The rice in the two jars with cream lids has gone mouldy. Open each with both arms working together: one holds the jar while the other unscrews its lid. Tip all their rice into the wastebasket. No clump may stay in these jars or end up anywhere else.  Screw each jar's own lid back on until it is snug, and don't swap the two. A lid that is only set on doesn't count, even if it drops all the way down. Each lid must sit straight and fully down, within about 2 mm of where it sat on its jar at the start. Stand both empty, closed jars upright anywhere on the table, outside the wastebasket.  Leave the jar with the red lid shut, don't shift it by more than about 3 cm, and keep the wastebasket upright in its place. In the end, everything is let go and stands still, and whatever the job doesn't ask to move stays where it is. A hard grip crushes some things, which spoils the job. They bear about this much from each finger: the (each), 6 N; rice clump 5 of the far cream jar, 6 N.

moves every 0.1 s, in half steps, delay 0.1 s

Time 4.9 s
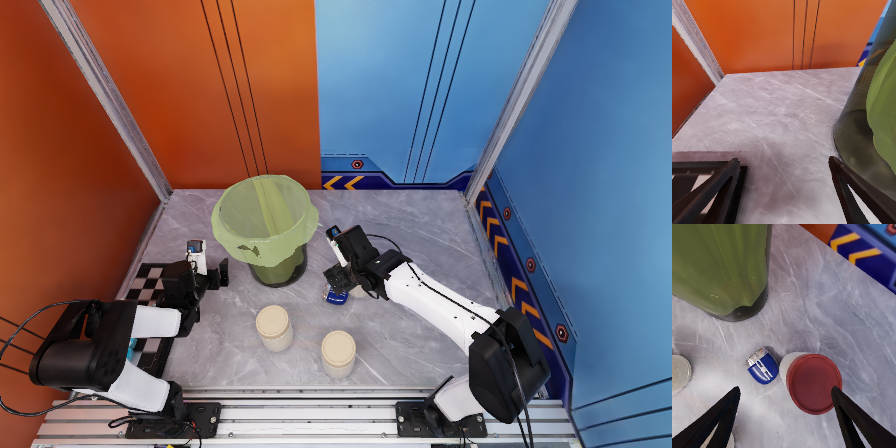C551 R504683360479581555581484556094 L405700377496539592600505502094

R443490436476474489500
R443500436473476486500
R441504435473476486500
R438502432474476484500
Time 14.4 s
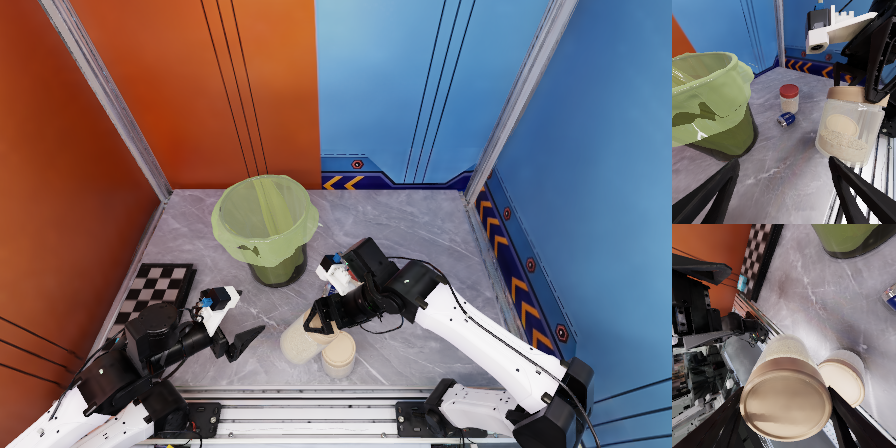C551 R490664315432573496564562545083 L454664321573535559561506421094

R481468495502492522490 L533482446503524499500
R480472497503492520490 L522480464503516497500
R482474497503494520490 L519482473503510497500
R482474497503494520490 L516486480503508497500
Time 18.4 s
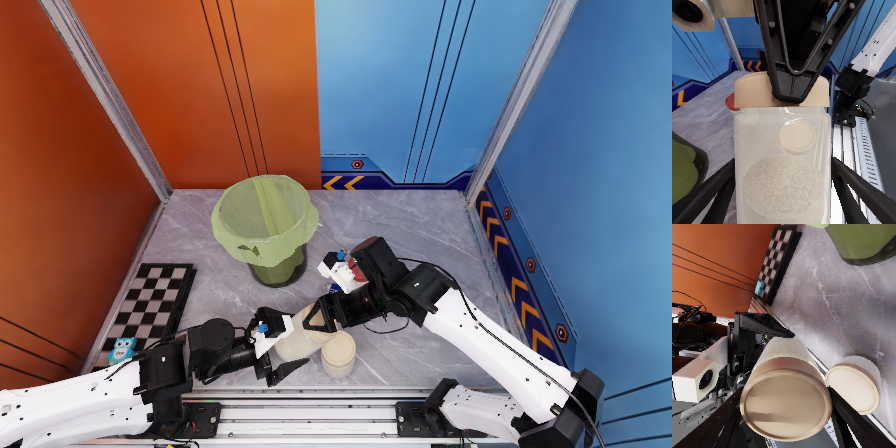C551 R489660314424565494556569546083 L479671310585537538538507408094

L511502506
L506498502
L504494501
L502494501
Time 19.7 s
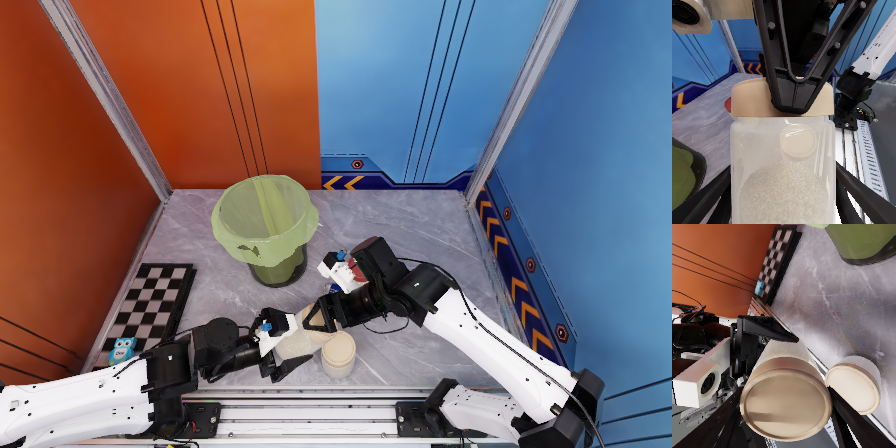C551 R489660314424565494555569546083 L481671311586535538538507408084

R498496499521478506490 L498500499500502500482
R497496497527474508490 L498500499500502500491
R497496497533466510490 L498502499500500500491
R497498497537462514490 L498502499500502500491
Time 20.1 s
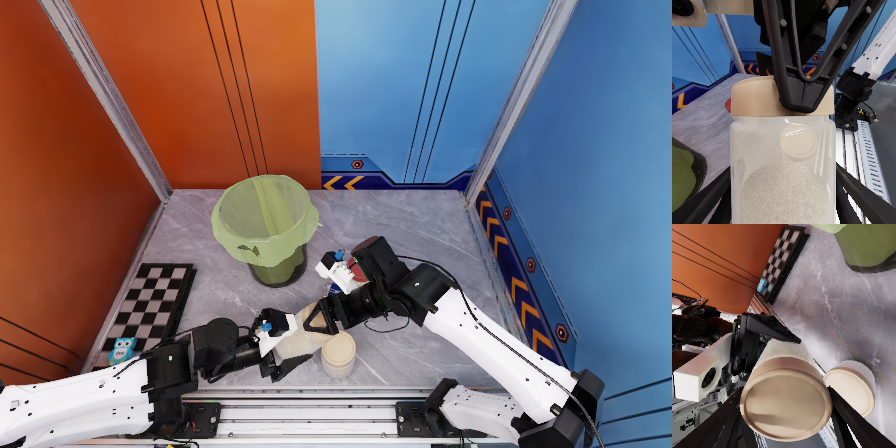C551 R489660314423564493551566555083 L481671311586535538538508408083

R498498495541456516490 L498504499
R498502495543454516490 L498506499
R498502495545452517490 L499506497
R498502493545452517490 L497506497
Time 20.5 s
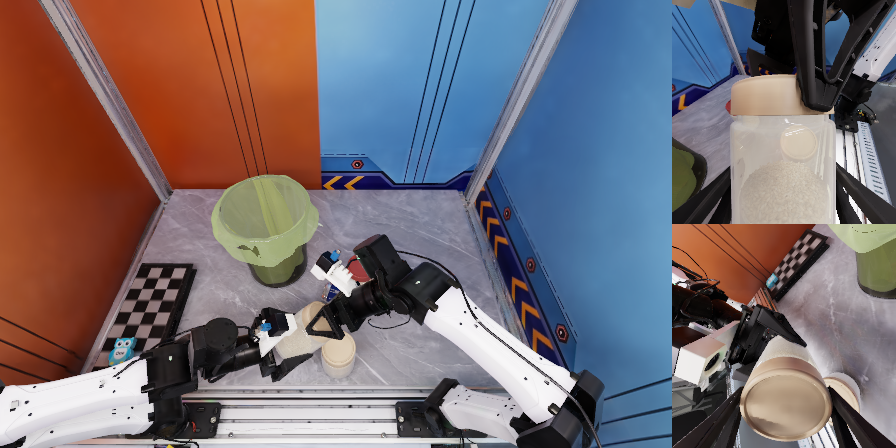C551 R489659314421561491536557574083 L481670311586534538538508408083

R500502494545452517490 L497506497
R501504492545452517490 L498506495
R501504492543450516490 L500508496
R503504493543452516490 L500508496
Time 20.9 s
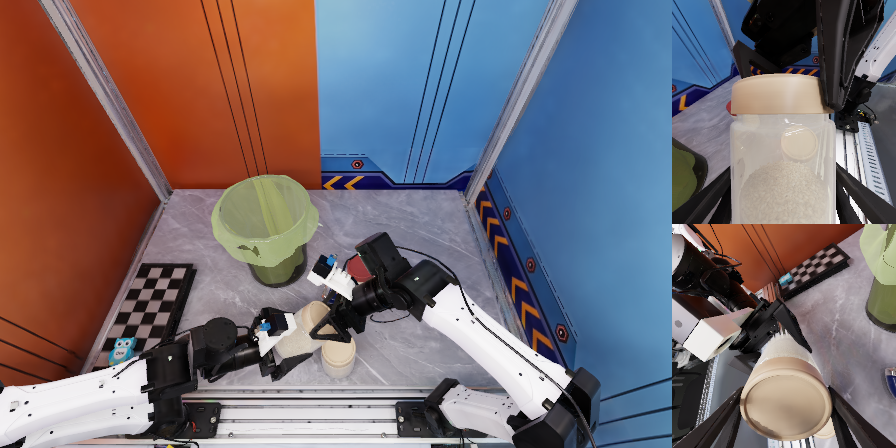C551 R488659313419558486515543589083 L481670312586533538538508408083

R503504493544452514490 L500508496
R505502491542454514490 L500504496
R505500493542454514490 L501504496
R505498493539454515490
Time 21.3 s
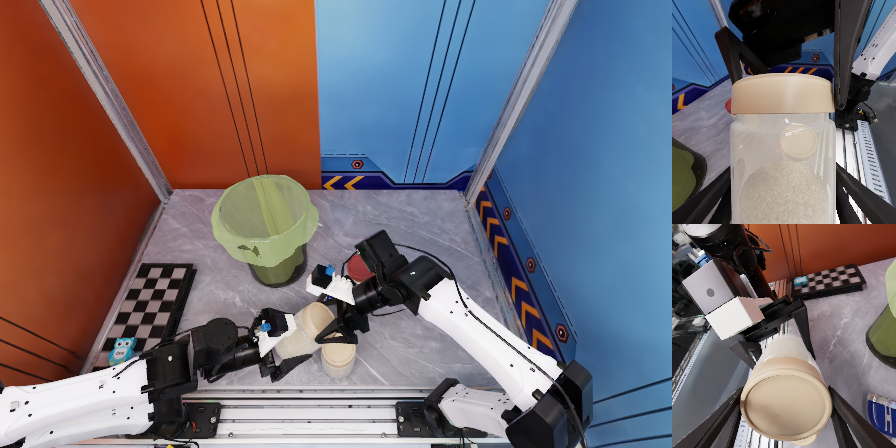C551 R488659313419555480492523597083 L481671311586534538538508408083

R505498493539456515490
R505498491539456515490
R509498488536458513490
R504498484530456511490 L503494499
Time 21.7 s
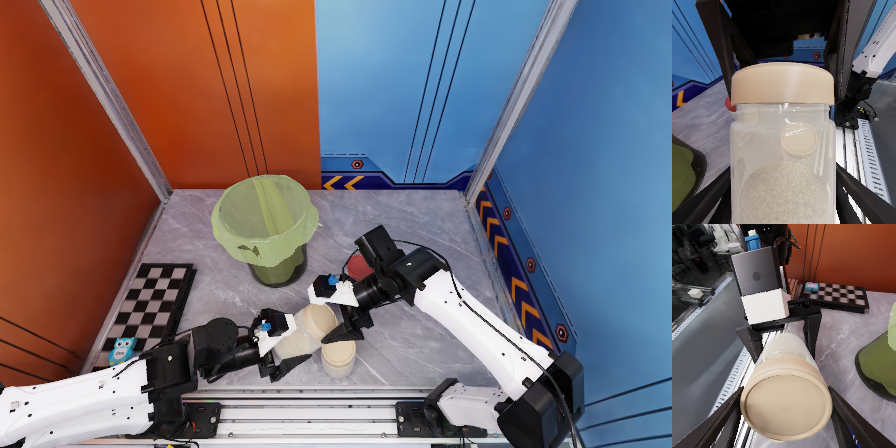C551 R489659314420555476472501596083 L480673311585537538538507408083

R513496483515468506490 L506482502505500493490
R528506483500480496490 L511456511509496486490
R533512480488490491490 L515448512511496483490
R530512482485494490490 L512448513511496483490
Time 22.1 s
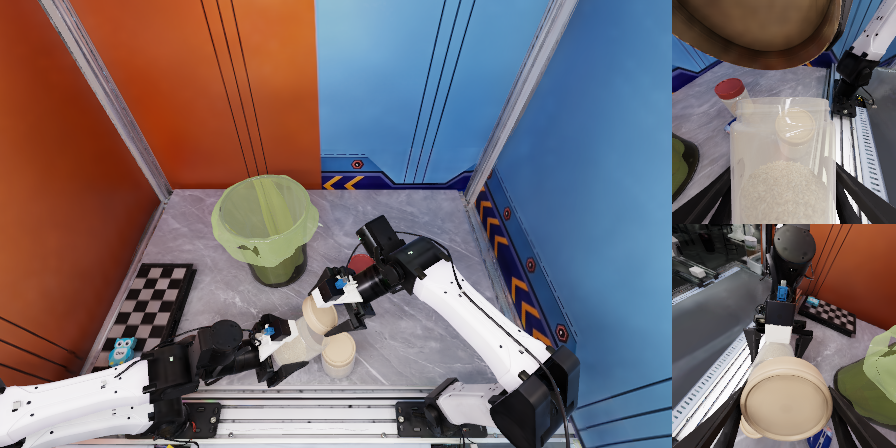C551 R490654315419553474459481589083 L479678310583543534536505407083

R524514481481496488490 L512450513511496483490
R523514485479498488490 L510456512509496486490
R520514486479498488490 L507462509507496488490
R520514486479498488490 L506474507505498491490
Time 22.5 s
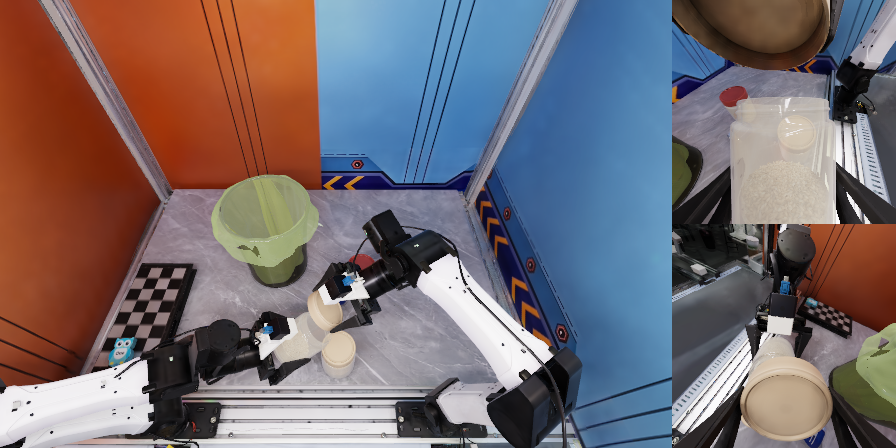C551 R492651316419553475459479589083 L480674311585538537537507407083

R520514486480498490490 L502488501
R517518483478500490490
R514522480478500490490 L499504497
R510524478476498489490 L498504499
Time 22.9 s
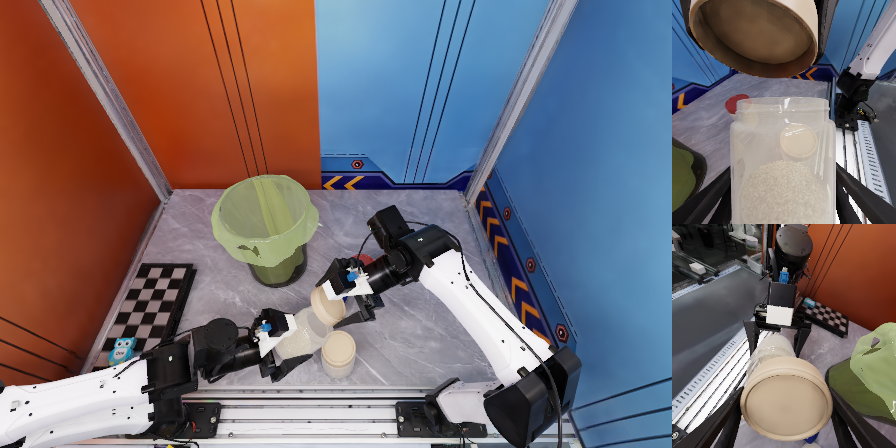C551 R493650318418552475459478588083 L481671311586534538538508408083

R510524478478498490490 L498504499
R510524478478500490490 L498504499
R510524480479500488490 L498504499
R509522482479500488490 L498504499
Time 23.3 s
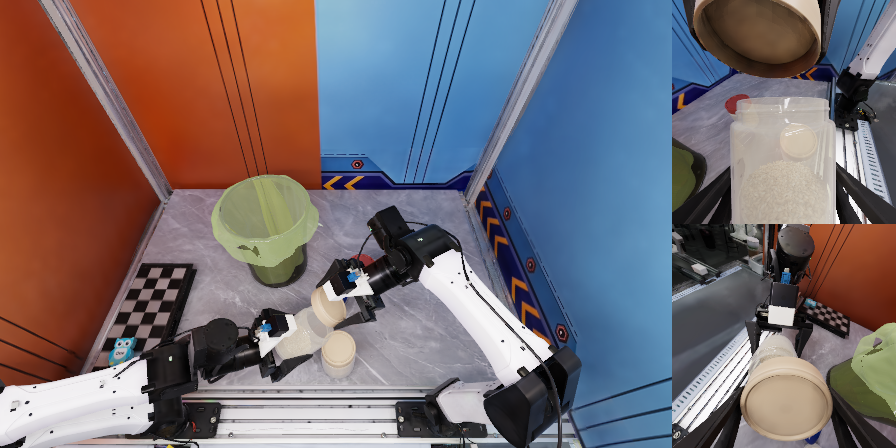C551 R493650317419552474458479588083 L481671311586534538538508408083

R508520484482500491490 L498504499
R507514488488500493490 L498504499
R504508491493500497490 L498504499
R502504494 L498504499
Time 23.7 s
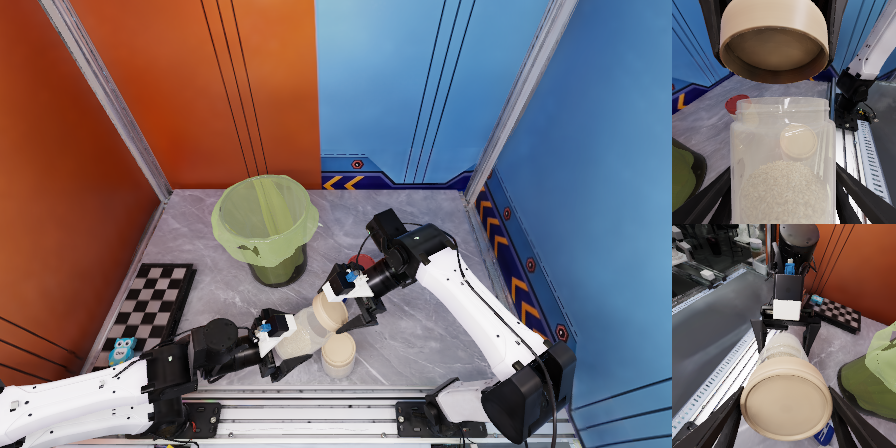C551 R494652315421554470458487590083 L481671311586534538538508408083

L498506499
L498506499
L498506499
L500506500
L500506500
L500504500
L500504500
L500504500
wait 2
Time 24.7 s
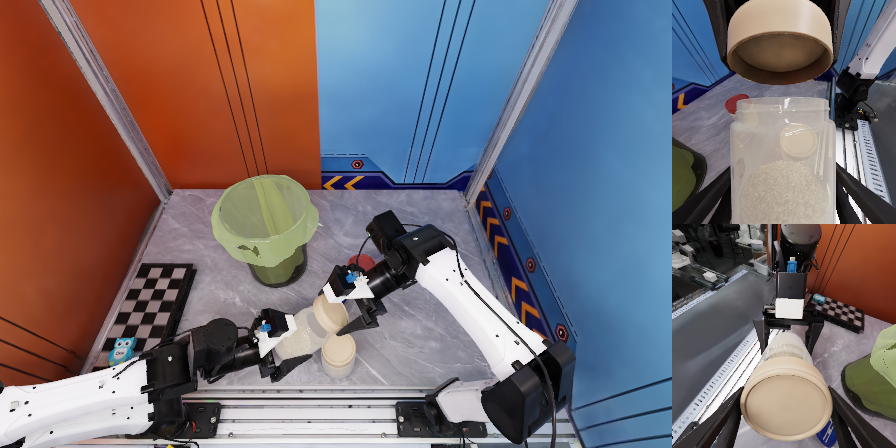C551 R495653315421553469457489590083 L481671311586534538538508408083

L487492512502496507490
L475480527506494513490
L456456543513488522490
L445432554520486527490
L433418558524486533490
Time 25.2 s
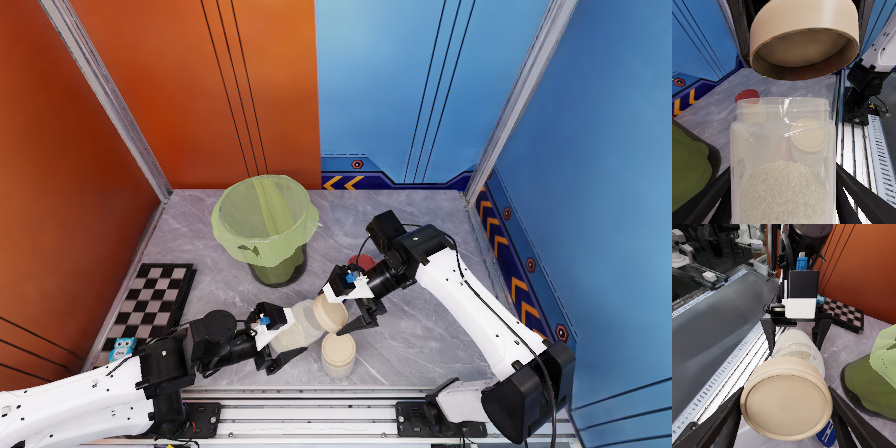C551 R494653315421553469457488590083 L477668316581540543541513410083

L424424561524484539490
L418434565521484546490
L420440566520484550490
L424444572516484553490
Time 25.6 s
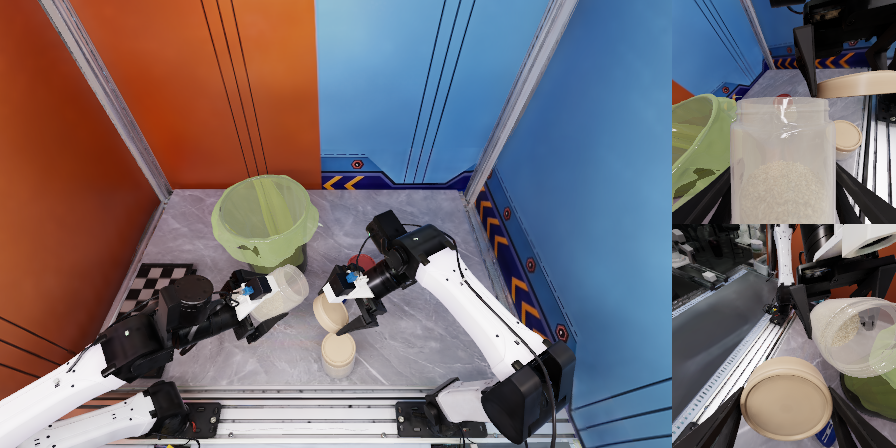C551 R494653315421553470457488590083 L466651327570543557548531418083

L425450574514486554490
L427454581512486554490
L427456586513488552490
L436468579510492547490
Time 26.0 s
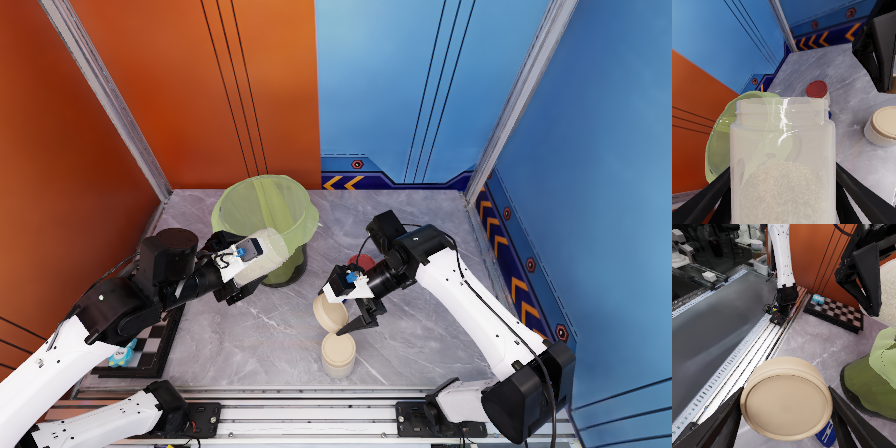C551 R494653315421553470457488590083 L455638342553550568547549427083

L445476571507496543490
L454482566504498540490
L457484567504500540490
L458486572504500540490
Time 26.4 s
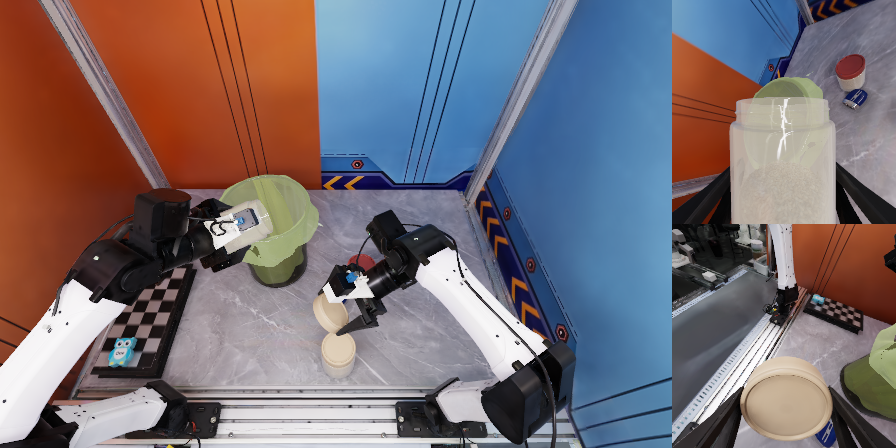C551 R494653315421553470457488590083 L447632355538555574540562433083

L460490566505500538490
L461494569503502542490
L460496572504502546490
L469500554502502539490
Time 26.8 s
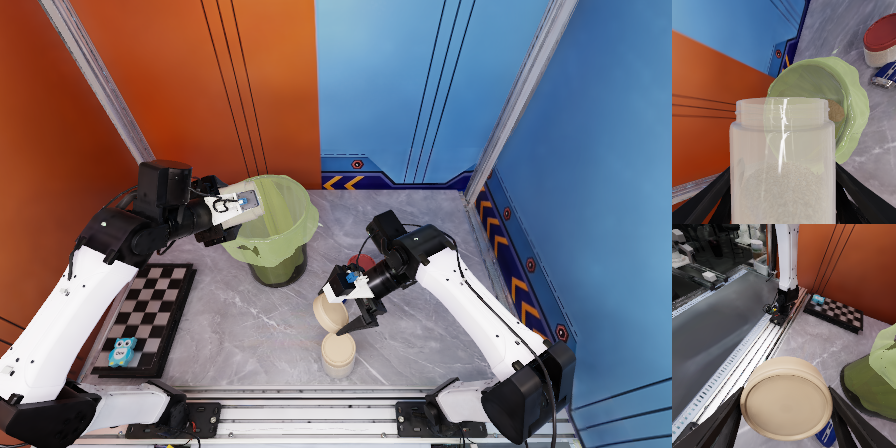C551 R494653315421553470457488590083 L441629367528559576528571435083

L471506553501504543490
L472510551499504547490
L474508557497506552490
L474514557498506555490
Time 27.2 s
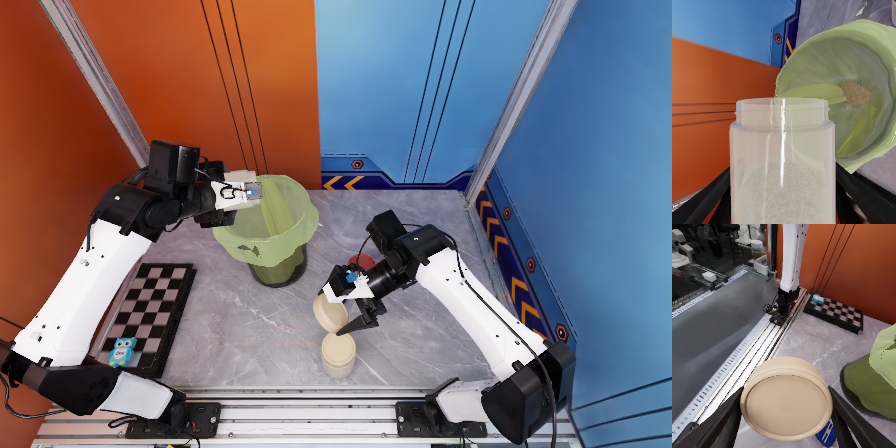C551 R494653315421553470458488590083 L439627377518561577511577437083

L479520545495508558490
L482520536493508557490
L490516526493508559490
L497516518493510559490
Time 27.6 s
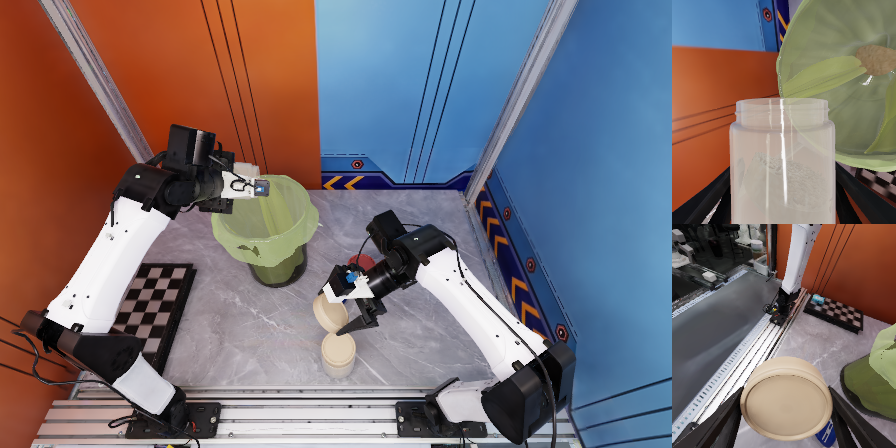C551 R494653315421553470458488590083 L437628386505563577488577437083

L505518508491510558490
L505518504490510560490
L506516502490508560490
L504518500489508562490
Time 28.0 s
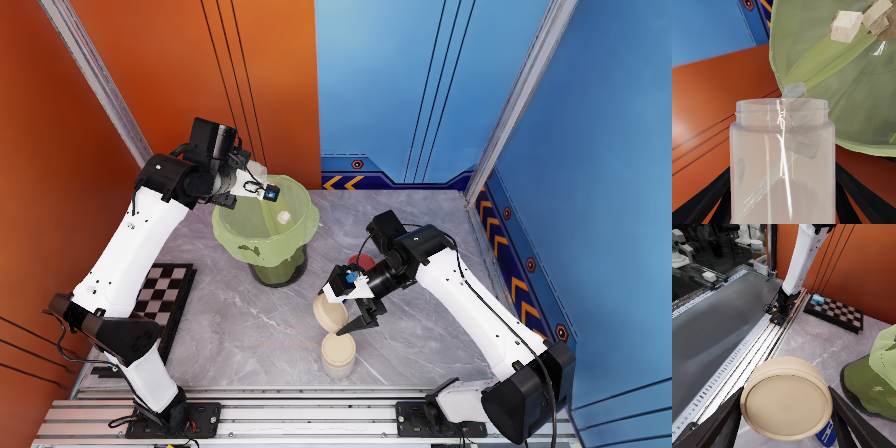C551 R494653315421553470458488590083 L440627389495563578465572440083

L505520498487508563490
L503522497486506565490
L503524497485504563490
L500526496484502558490
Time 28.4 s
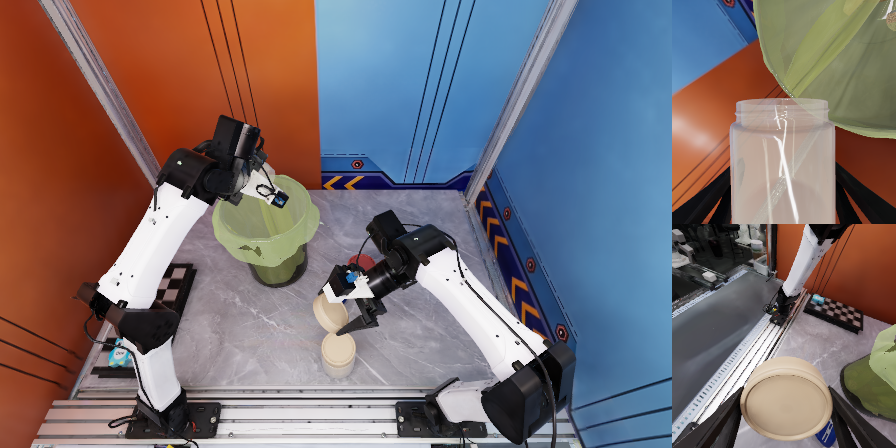C551 R494653315421553470458488590083 L445625391485559579444561444083

L494528493484502554490
L492528493485500552490
L492526493485500550490
L496524494485500550490
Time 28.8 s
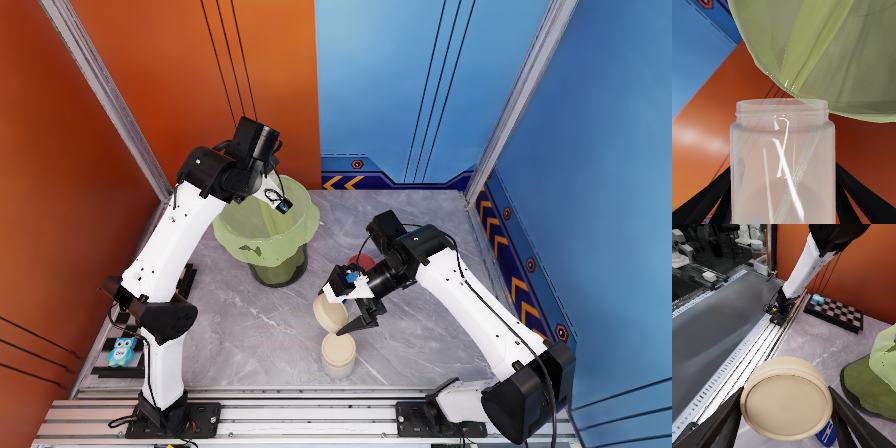C551 R494653315421553470458488590083 L447625391477557579431548446083

L494528493484500541490
L488530491485496533490
L481532488484496526490
L480528490488494521490
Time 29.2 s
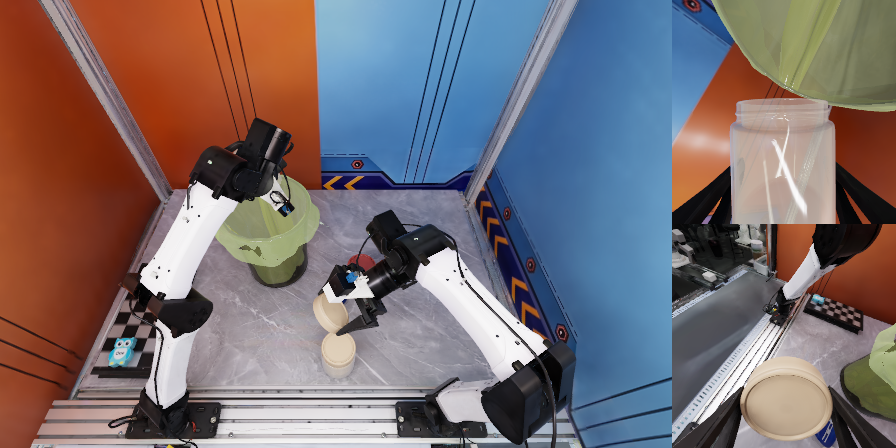C551 R494653315421553470458488590083 L449625392472554579425539447083

L484526492489494517490
L486526492489494517490
L488520491491496514490
L491518495492496510490
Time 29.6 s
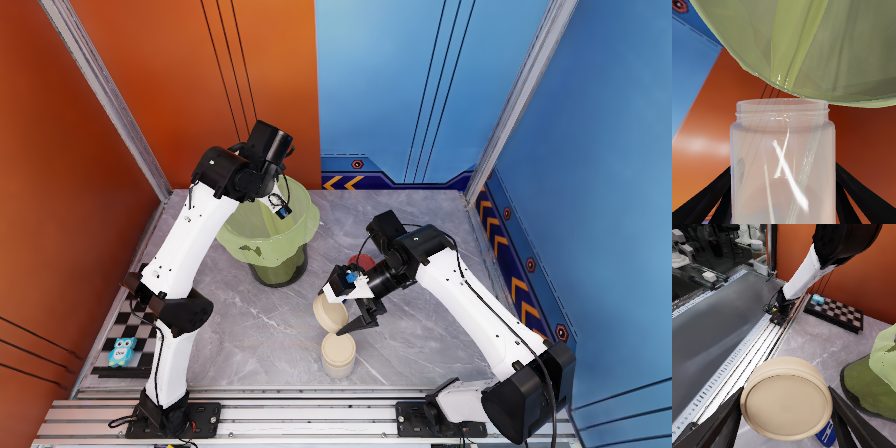C551 R494653315421553470458488590083 L447626391468555578424534445083

L497512497493498506490
L500506500
hold
hold
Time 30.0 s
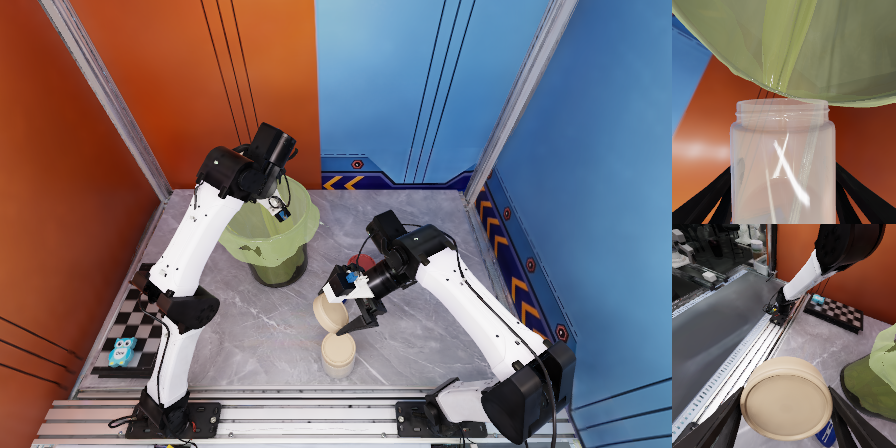C551 R494653315421553470458488590083 L447628391466556576423529443083

hold
hold
hold
hold
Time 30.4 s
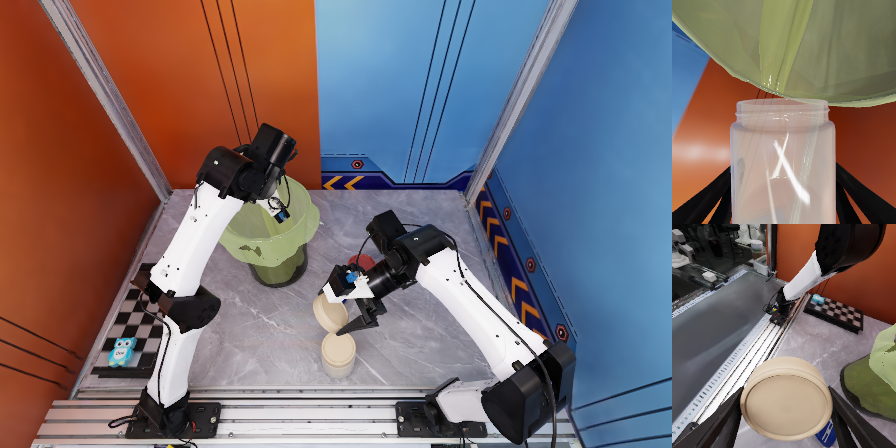C551 R494653315421553470458488590083 L447628391465556575423528443083

hold
hold
L501504503
hold
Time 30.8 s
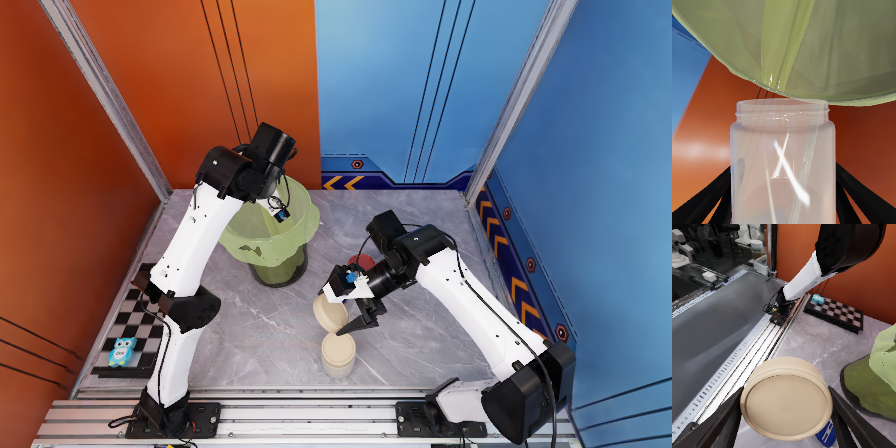C551 R494653315421553470458488590083 L447628391466556575423529443083

hold
hold
hold
L508498469500498483490
L514498441499496468490
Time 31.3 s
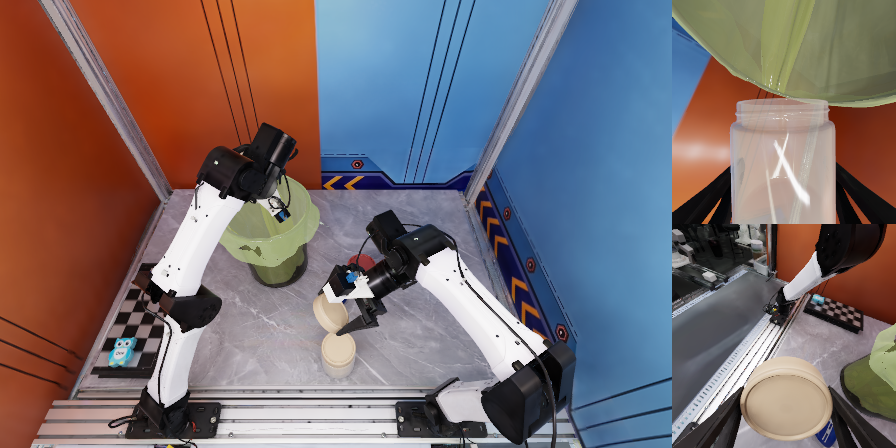C551 R494653315421553470458488590083 L447628391465556575423529443083

L520494413498496454490
L522470397506496440490
L516452425512494447490
L515462427509492448490
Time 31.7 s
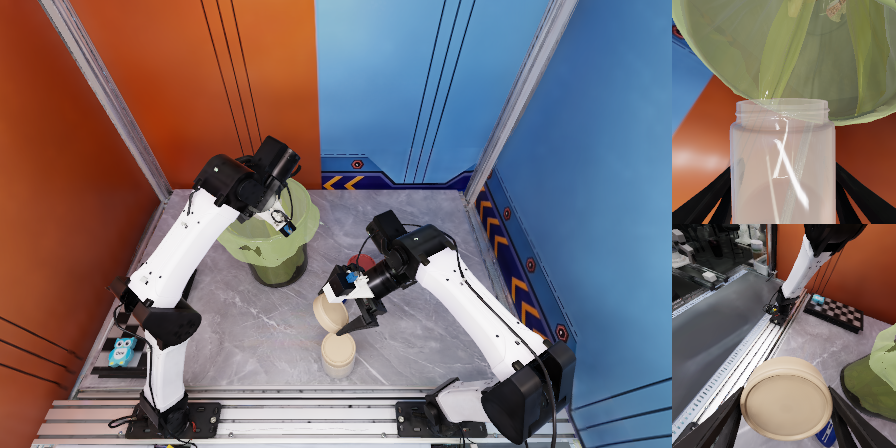C551 R494653315421553470458488590083 L450631379472564572429537440083

L519482426503492448490
L518498441498496461490
L518494434496496454490
L514488428496492447490
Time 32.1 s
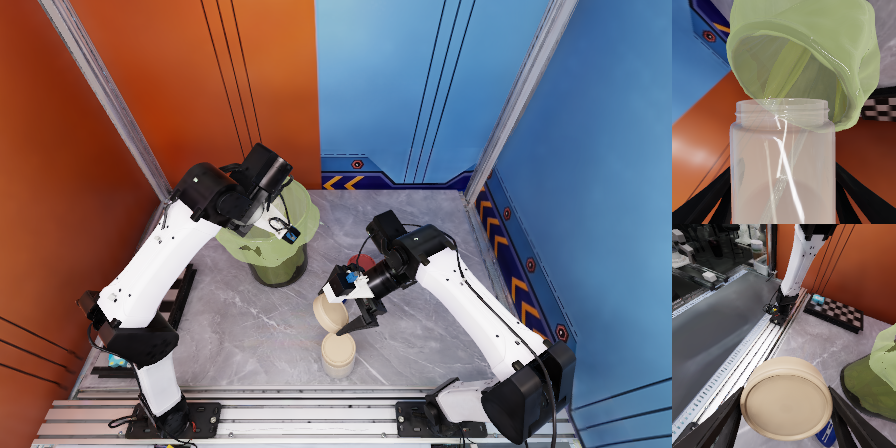C551 R494653315421553470458488590083 L452629370482568571440550438083

L515498416491492443490
L517500410491494439490
L518508413489492438490
L521514416487492437490
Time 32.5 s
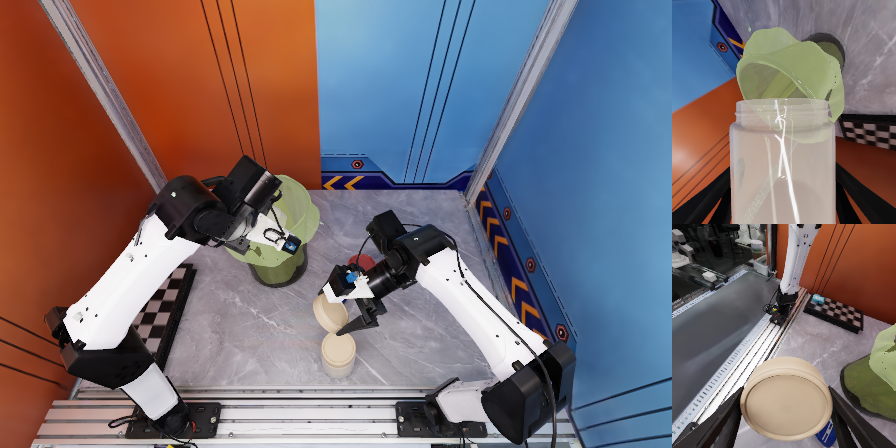C551 R494653315421553470458488590083 L453631358495573568455559433083

L528520421486492435490
L534526421484492434490
L537528420484492434490
L544526418484492434490
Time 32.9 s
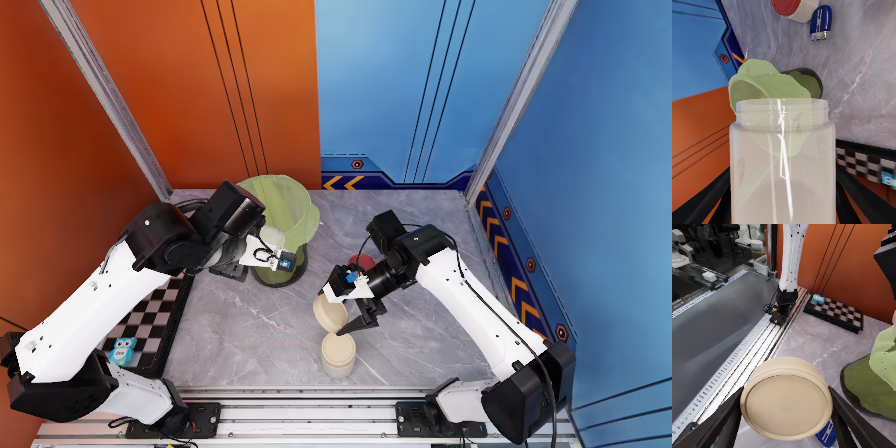C551 R494653315421553470458488590083 L454636345509578562474562426083

L538512444489494449490
L539510446487492448490
L543514443486490448490
L536514450487494456490
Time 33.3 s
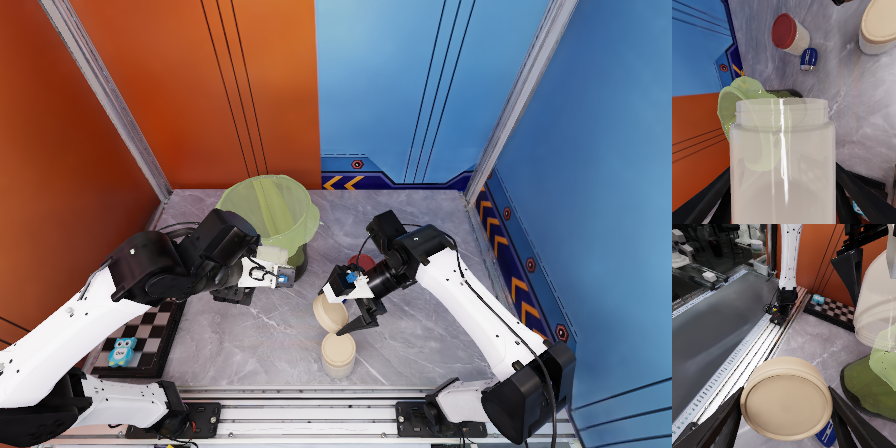C551 R494653315421553470458488590083 L458641335523579557490561421083

L536514443486494452490
L538516444484490447490
L541528436481492442490
L545528438478492438490
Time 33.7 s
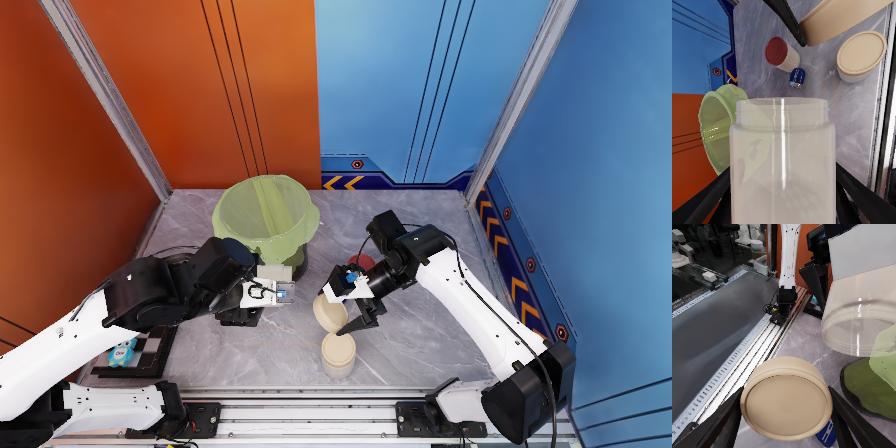C551 R494653315421553470458488590083 L461647326533578553503555417083

L547526449480492435490
L551526455479494432490
L554526465479498430490
L559522469482500429490
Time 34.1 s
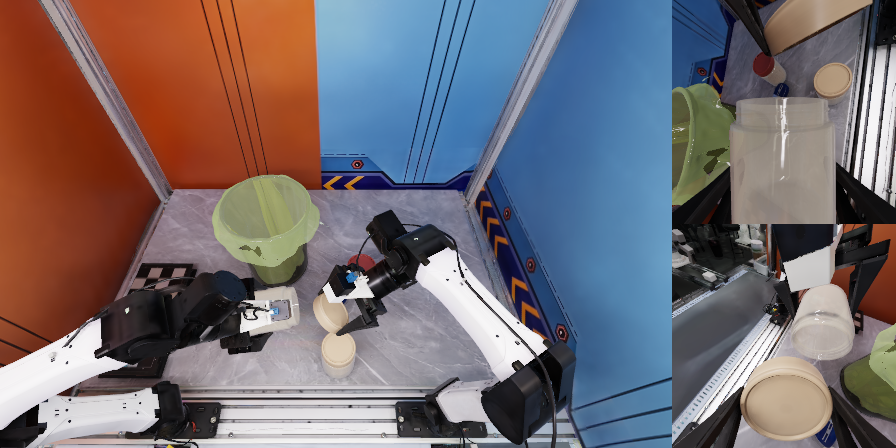C551 R494653315421553470458488590083 L463657318548574547519543412083

L565518475485504426490
L571512477488506425490
R500502500503500499490 L573502483489506427490
R500504500503502497490 L571488486492506431490
